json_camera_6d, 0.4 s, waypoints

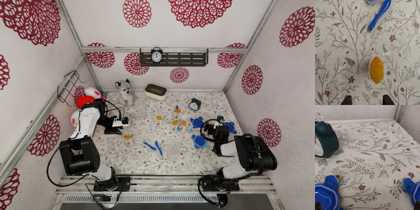R 398 130 916, 20 -50 84, 98 13 -16, 93. L -223 155 790, 48 54 69, 1 78 -62, 32. Camera 879, 0 -64 -77
{"right": {"position": [0.398, 0.130, 0.916], "rotation": [0.029, -0.858, -0.512, 0.979, 0.128, -0.160], "gripper": 0.093}, "left": {"position": [-0.223, 0.155, 0.790], "rotation": [0.877, -0.308, -0.370, 0.014, 0.784, -0.621], "gripper": 0.032}}

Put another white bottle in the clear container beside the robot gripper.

{"right": {"position": [0.398, 0.130, 0.916], "rotation": [0.029, -0.858, -0.512, 0.979, 0.128, -0.160], "gripper": 0.093}, "left": {"position": [-0.220, 0.161, 0.778], "rotation": [0.869, -0.321, -0.376, 0.009, 0.771, -0.636], "gripper": 0.032}}
